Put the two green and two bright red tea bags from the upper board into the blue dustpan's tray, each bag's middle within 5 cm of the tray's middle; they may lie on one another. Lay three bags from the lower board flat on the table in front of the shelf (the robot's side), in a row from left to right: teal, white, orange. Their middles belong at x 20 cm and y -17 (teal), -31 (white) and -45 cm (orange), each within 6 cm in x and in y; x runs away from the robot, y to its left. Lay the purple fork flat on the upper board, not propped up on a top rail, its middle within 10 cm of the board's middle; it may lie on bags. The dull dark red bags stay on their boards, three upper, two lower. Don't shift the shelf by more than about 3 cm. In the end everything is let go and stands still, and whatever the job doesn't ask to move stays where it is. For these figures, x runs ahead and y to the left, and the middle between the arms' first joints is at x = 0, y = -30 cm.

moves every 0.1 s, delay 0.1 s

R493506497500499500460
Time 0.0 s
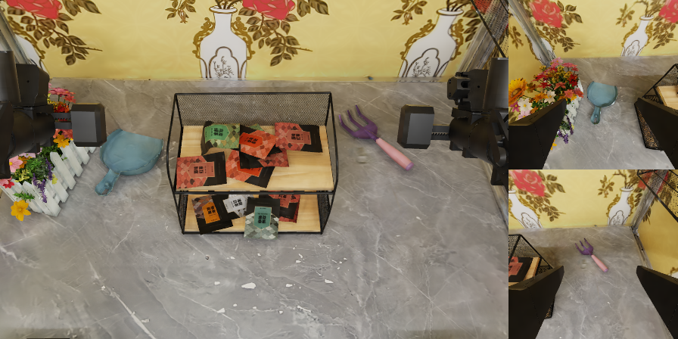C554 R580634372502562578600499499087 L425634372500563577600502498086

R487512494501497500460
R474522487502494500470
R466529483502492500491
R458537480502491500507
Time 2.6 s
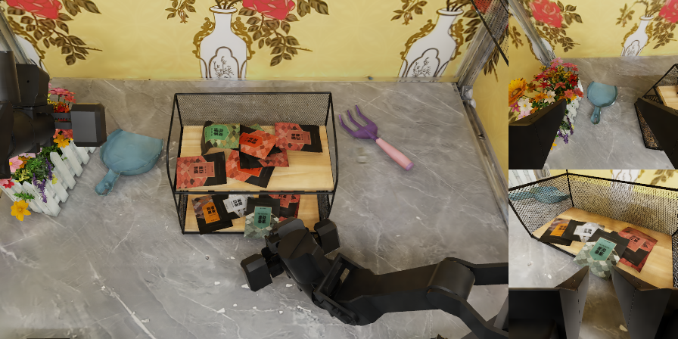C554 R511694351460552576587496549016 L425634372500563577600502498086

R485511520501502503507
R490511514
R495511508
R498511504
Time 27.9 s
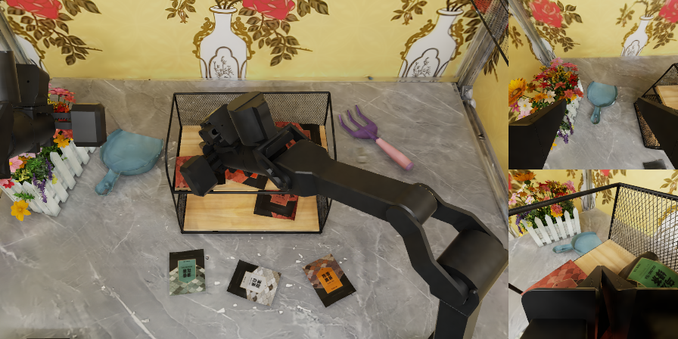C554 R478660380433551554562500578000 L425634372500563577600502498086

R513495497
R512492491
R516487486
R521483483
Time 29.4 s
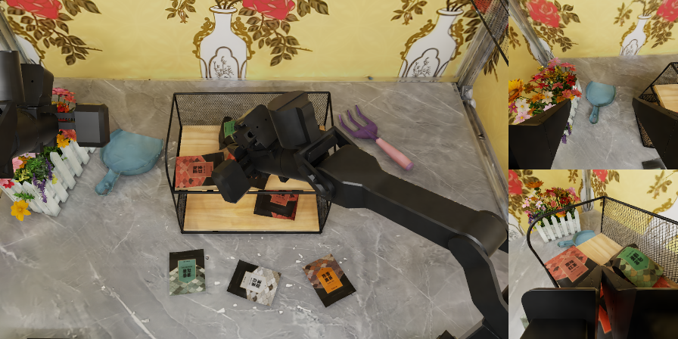C554 R491652370433551554563500578000 L427634372501564577600502497067

R531499463498508498500 L545502500494501500507
R540502457497510497500 L557501500493502500500
R545504456496511496500 L561502500493502500500
R552512464494508494540 L563502499493502500500
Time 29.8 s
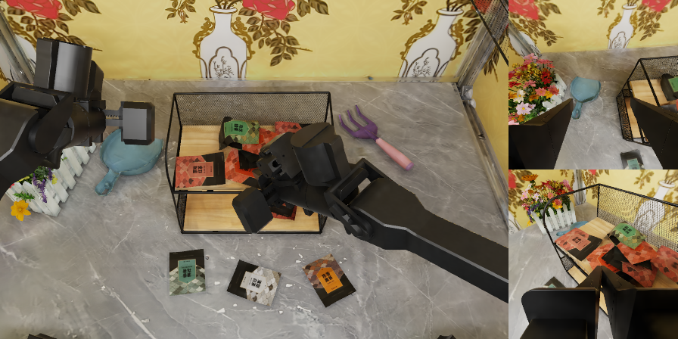C554 R507652353443555561573499569000 L450635372503571570600502494069

R556517472493504493540 L563502499492502500500
R559525485492499492540 L563502500492503500500
R558529494491496491519 L563502500492503500500
R558531500490495491500 L564505500492503500500
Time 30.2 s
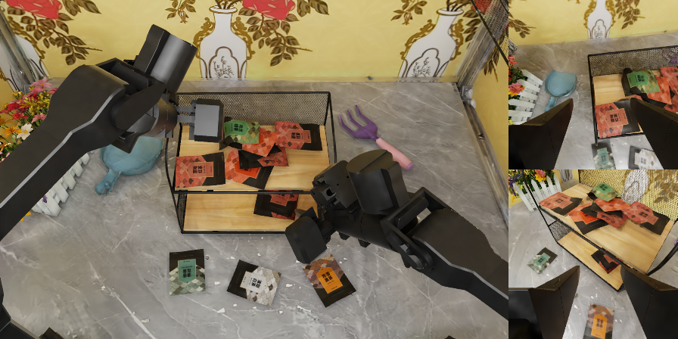C554 R528659346450566557574499567049 L473636372505578562599502490069

R557531501490495491500 L563506501492502500500
R557532507490494491500 L544520510495501503500
R556532512489494490500 L525533519498501507500
R552529523490496491500 L509531520500500507500
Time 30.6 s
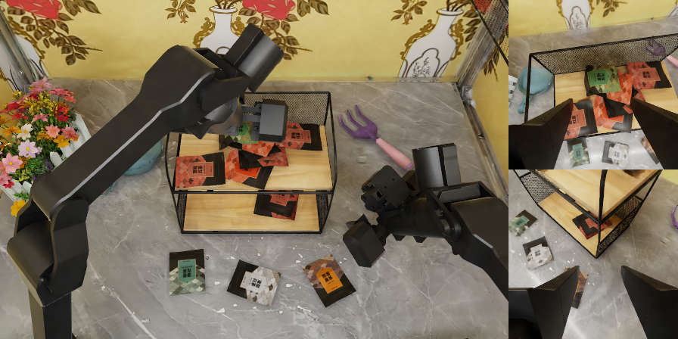C554 R551671348455579543569500573050 L494642374504583555599503488069

R548527532492498492500 L504522514501500505500
R540523544496503496500 L501509506
R533519551499507499500 L500504502
R524515558500506500500
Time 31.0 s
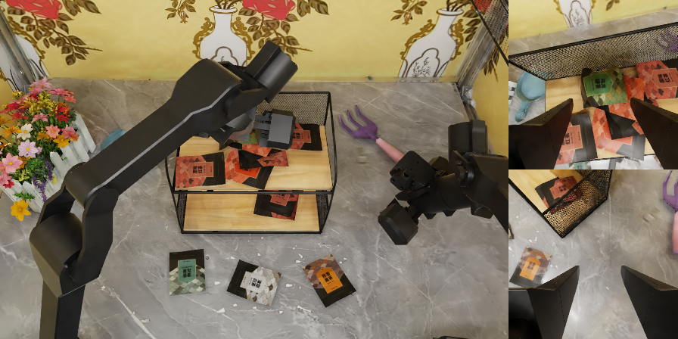C554 R569682362462586535569501573050 L495651379499583555599509488069

R519512562500503500500
R516511564500503500500
R515511564499505500500
R514509559499505500500
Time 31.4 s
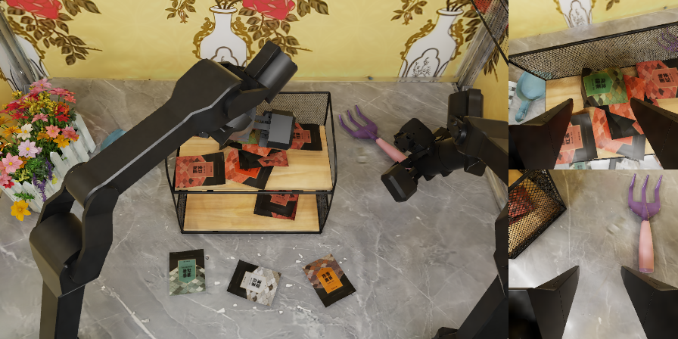C554 R576688387464586537573502568050 L495651379499583555599509488069

R513508554500505500500
R509506539500503500500
R507505527500503500500
R504502513
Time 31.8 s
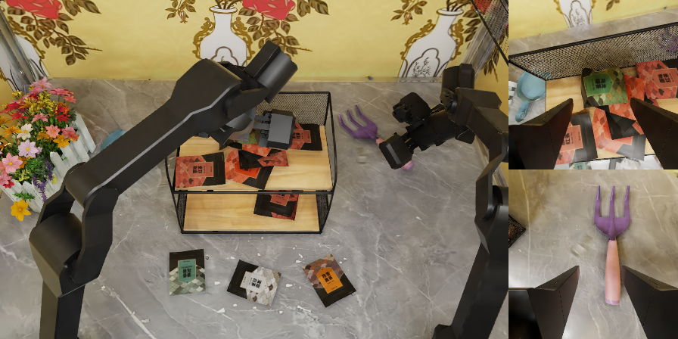C554 R581692407466586538577502564050 L495651379499583555599509488069

R502501504
hold
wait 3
L499505507499498500500
L500509514498495499500
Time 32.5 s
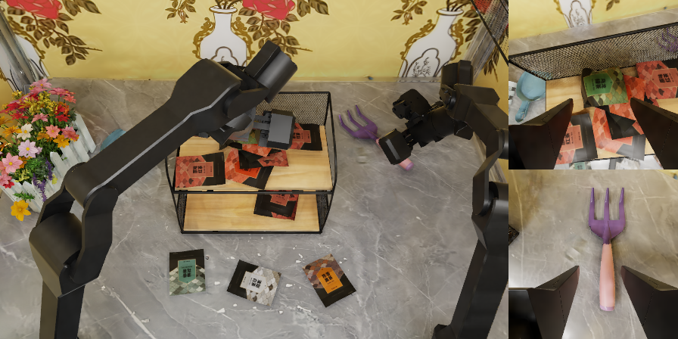C554 R581692408466586538577502563050 L495651380499583555599509488069

L499513520498493499500
L499515520498493499500
L500514513499496499500
L500512506
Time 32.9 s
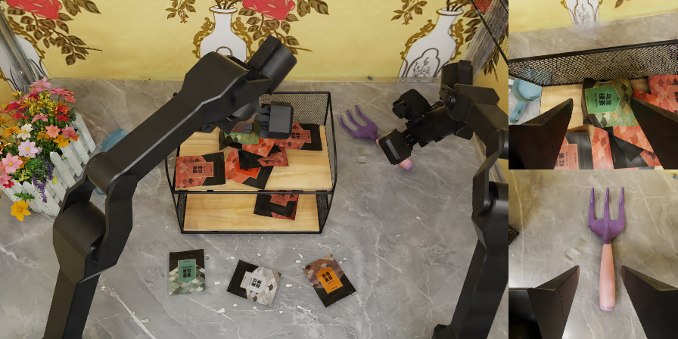C554 R581692408466586538577502563050 L494657387495585553600508497069

L501513501
L500512500
L500511499
L500512499
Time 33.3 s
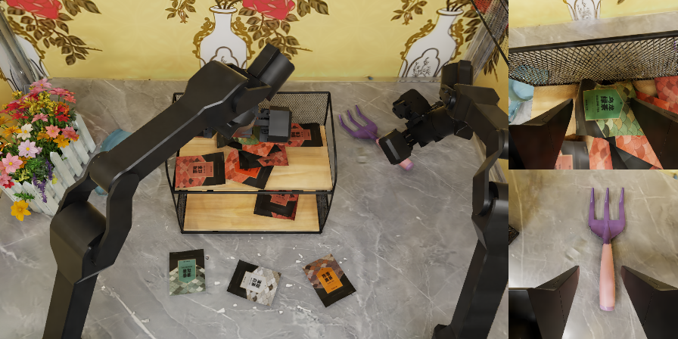C554 R581692408466586538577502563050 L494660387496584553600507497069

L500510499
L500507500
L500506500499500501489
L500507499499500501489
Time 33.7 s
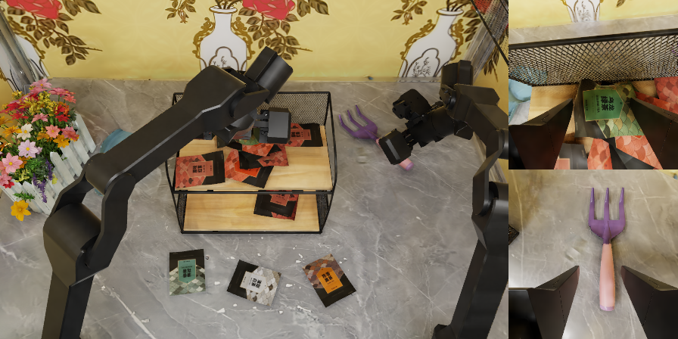C554 R581692408466586538577502563050 L495660387497583555600506497059

L500508499498500501489
L499508499498500501493
L499507499498500501484
L499506499499500501493
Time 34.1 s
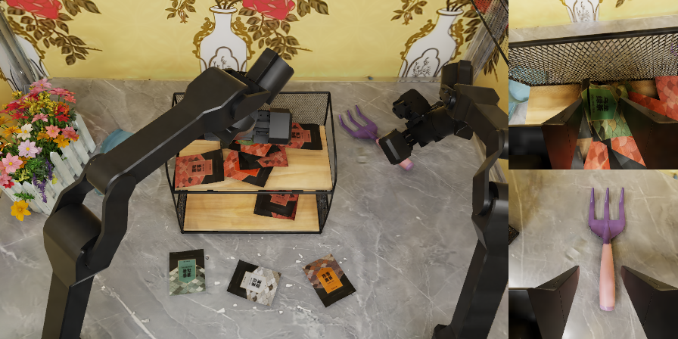C554 R581692408466586538577502563050 L495661387497583555600506497045

L500507499498500501493
L500507499
L500506499
L500506499
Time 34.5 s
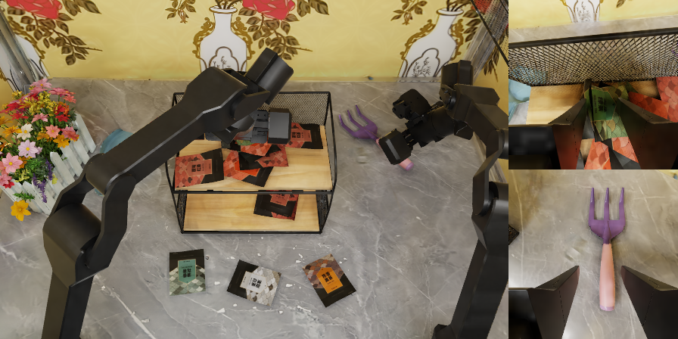C554 R581692408466586538577502563050 L495661387497583555600506497036

L499500500499500502496
L500495501
L500487500499500501494
L500480498
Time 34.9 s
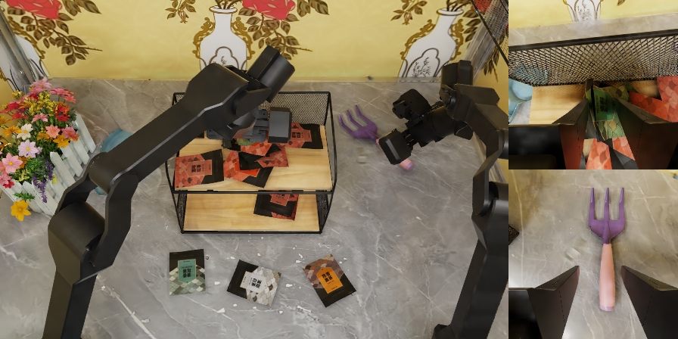C554 R581692408466586538577502563050 L494659387495585553600508497032

L501475497502500498500
L500475497504500496500
L501485498503500497500
L500495500
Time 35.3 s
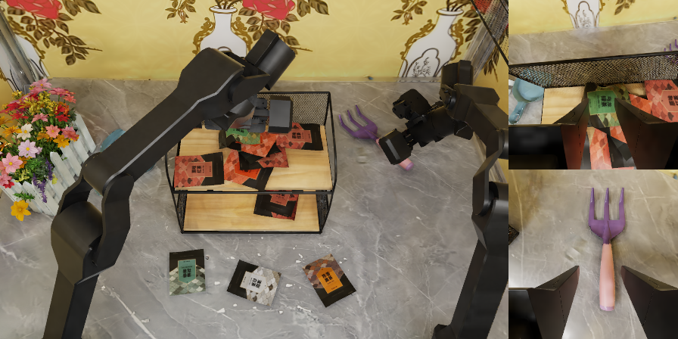C554 R581692408466586538577502563050 L495650386498583556600505497030

hold
hold
hold
hold
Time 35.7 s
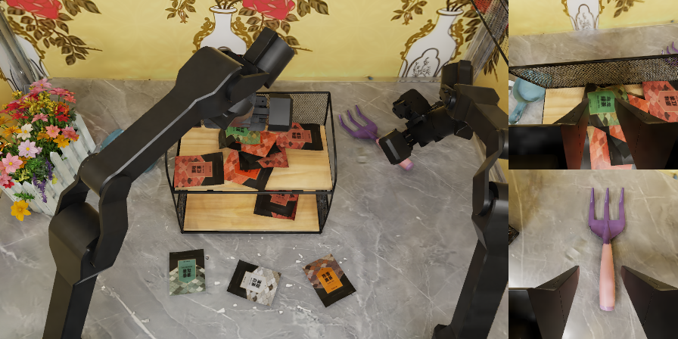C554 R581692408466586538577502563050 L495651386498583556600505497030

L501506501499501500538
L501513502499501500538
L501516501499501500524
L500516501
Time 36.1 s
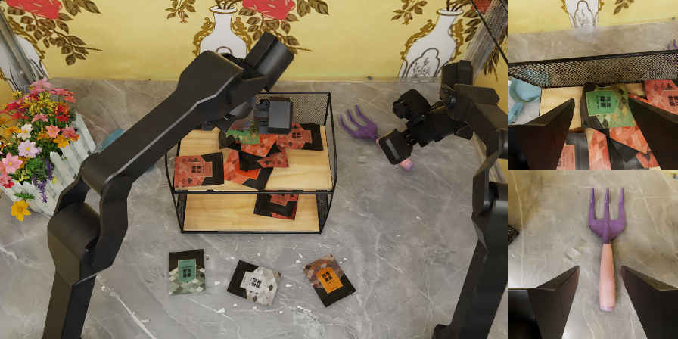C554 R581692408466586538577502563050 L495654387498583555600505496068

L500513500
L500512500
L500512499
L500512500
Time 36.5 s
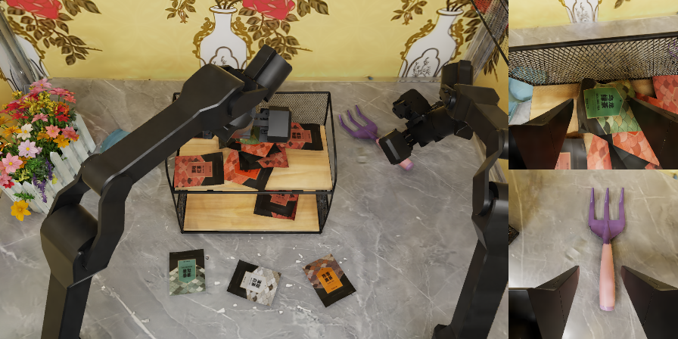C554 R581692408466586538577502563050 L495660386498583555600505496068

L500511500
L500513499
L500511499
L499509499
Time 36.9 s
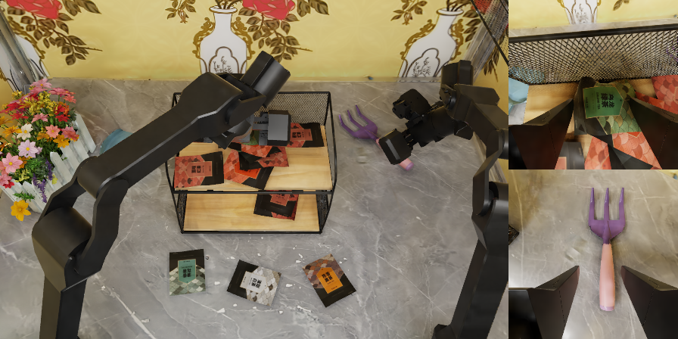C554 R581692408466586538577502563050 L495661387500582557600503496068

L498508499498500502489
L498508500498500502489
L497509499498500502485
L497509499498500502491
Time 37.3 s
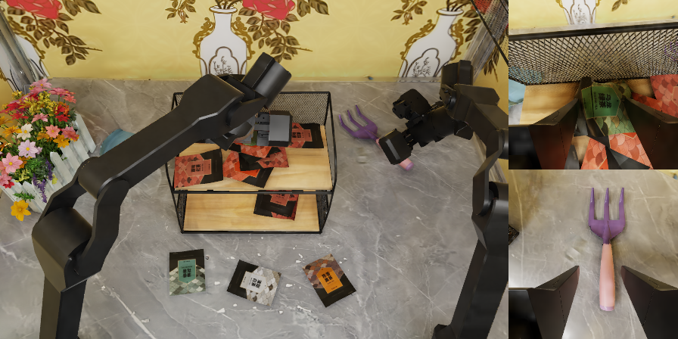C554 R581692408466586538577502563050 L496661387501582558600502496052

L496509499498500502482
L496507499498500501491
L497507499498500501481
L498507500498500502483
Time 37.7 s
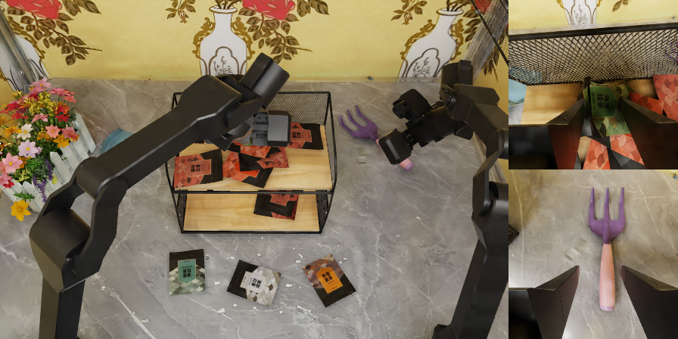C554 R581692408466586538577502563050 L495661387501581558600502496036

L498506500498500502469
L499507499497500502483
L499500500498500501490
L499494500
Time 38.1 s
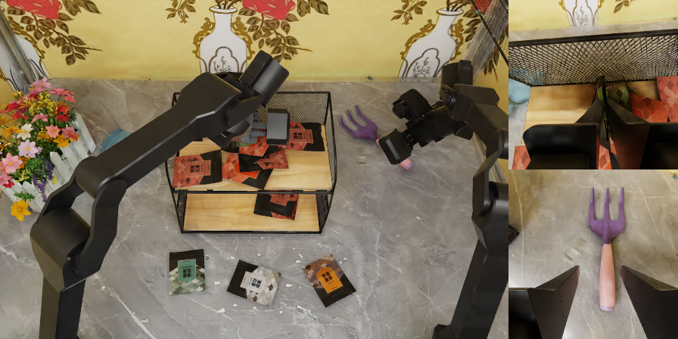C554 R581692408466586538577502563050 L495660387499582557600504496003

L500485498
L500476497
L500475497
L500479497
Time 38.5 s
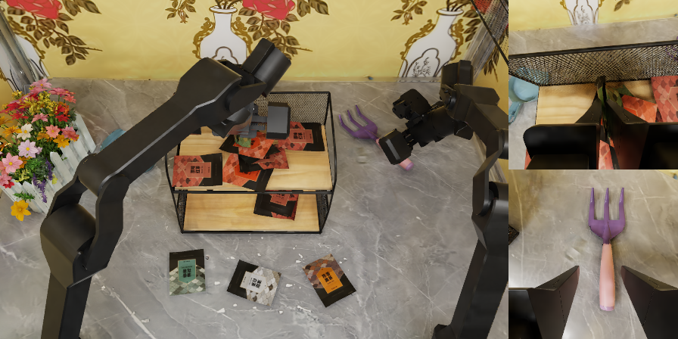C554 R581692408466586538577502563050 L494655386498584555600505496003

L500490498
L500498500
hold
hold
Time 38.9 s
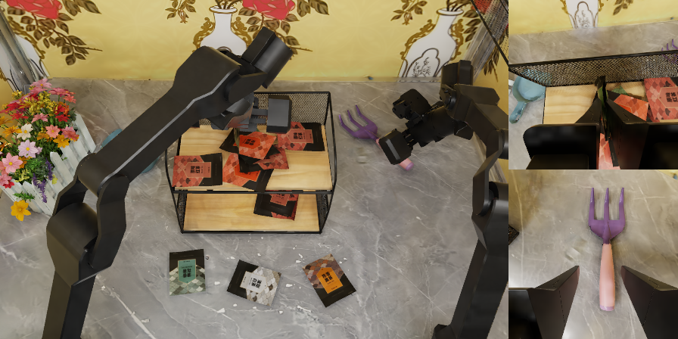C554 R581692408466586538577502563050 L494651385498584555600505495003

hold
hold
L497491498501501500497
L495482495502503499497
L491466492505506497497
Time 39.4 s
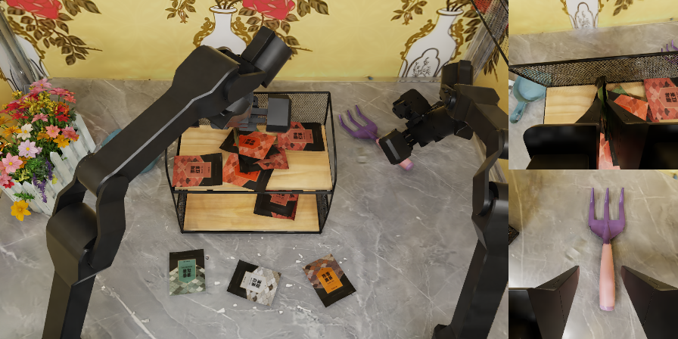C554 R581692408466586538577502563050 L493648385499583556600504494003

L486456489507507495497
L469459498507504496497
L454467508505501497497
L444485519503497499497
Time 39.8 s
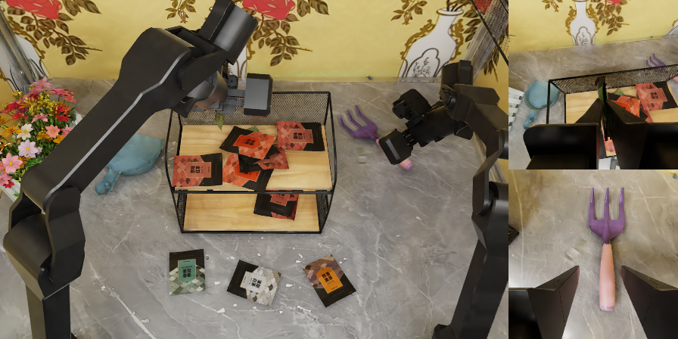C554 R581692408466586538577502563050 L485633383507578562599500489003

L442497524502495500497
L441503527501494500497
L440502528501494500497
L441501527502494500497
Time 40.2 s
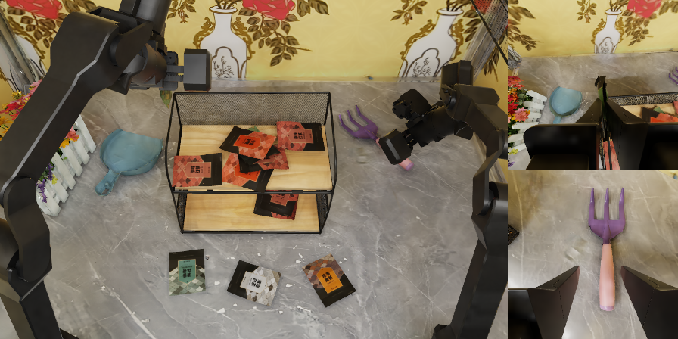C554 R581692408466586538577502563050 L458631395503576565600499497003

L442502527502494500497
L446514526501491500497
L450525525500489499497
L469543518495480497497
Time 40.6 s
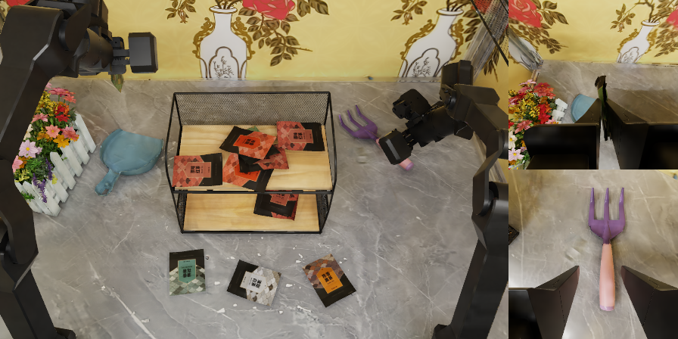C554 R581692408466586538577502563050 L435636405495575566600499509003

L485554510492472496497
L499562503491469496497
L503564501491471496497
L504566500492474496497
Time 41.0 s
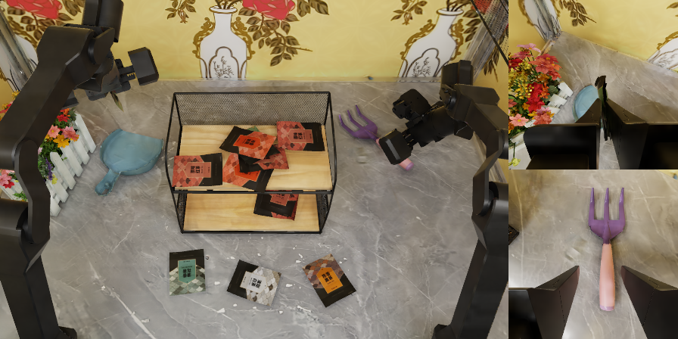C554 R581692408466586538577502563050 L432659408476582551588497547003

L503566499493477496497
L500565499494480496497
L497563500495483495497
L497553500496488496497
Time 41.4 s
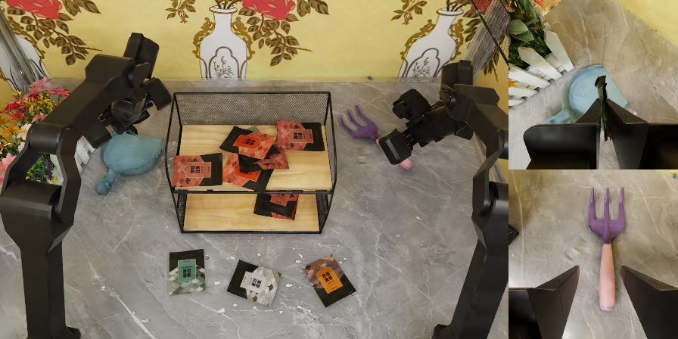C554 R581692408466586538577502563050 L433682408468587537573498569003

L498543499497491498497
L499532499499496499497
L501524500
L500516499499500500540
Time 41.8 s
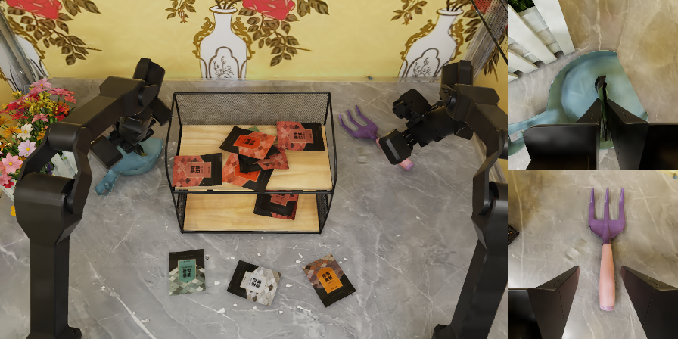C554 R581692408466586538577502563050 L432697408467589532564497576003

L500506499499500500540
L500505498499500500540
L500500500500500500540
L500500499500500500526
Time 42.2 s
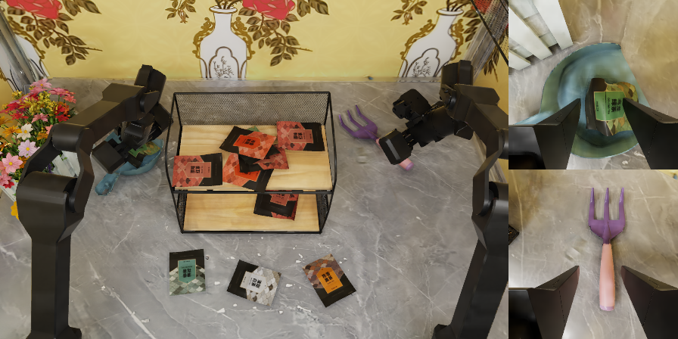C554 R581692408466586538577502563050 L432701407467589531565498576063

L500500500500500500513
hold
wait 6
L500490500
L500480500
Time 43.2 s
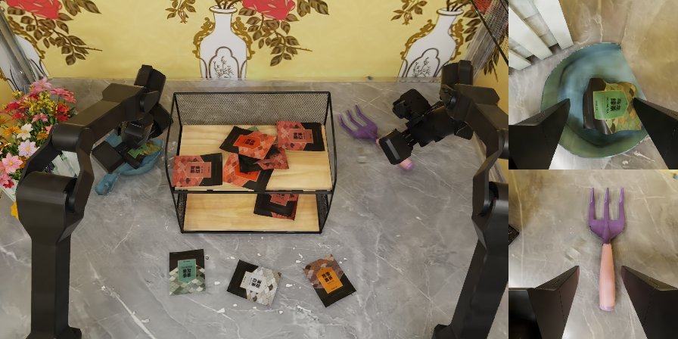C554 R581692408466586538577502563050 L432700407467589530565498576076

L501461501501503501500
L501448501502506502500
L501437500504513504500
L502432499505517505500
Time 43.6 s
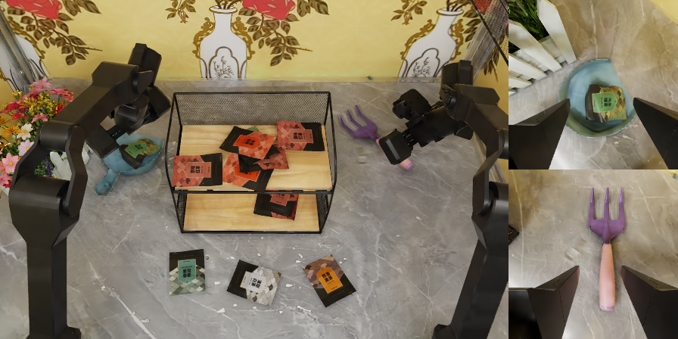C554 R581692408466586538577502563050 L432681408468588535571498571076

L500431498507524505500
L497431496508528505500
L497435493508532505500
L498437491509533504500
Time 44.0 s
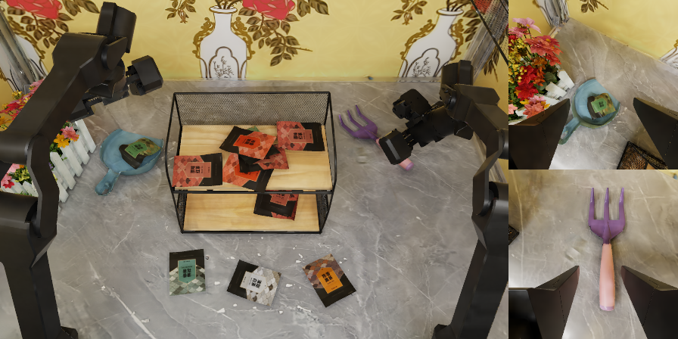C554 R581692408466586538577502563050 L432656407477582552590497544076

L512447485507532504500
L526457479505530503500
L546476473501524502500
L556489470499519501500
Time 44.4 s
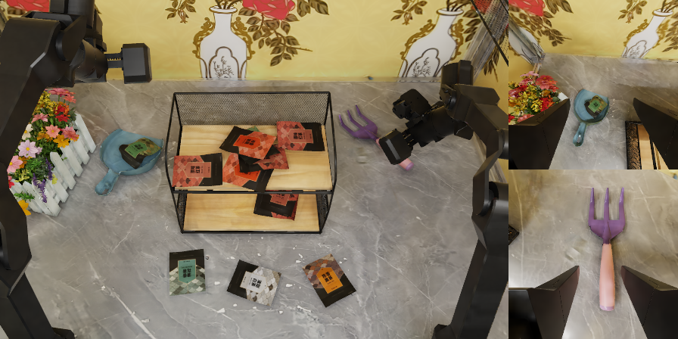C554 R581692408466586538577502563050 L441635398502576565600499498076

L562499469498515501500
L562502469497515501500
L561501469497515501500
L561501469498515501500
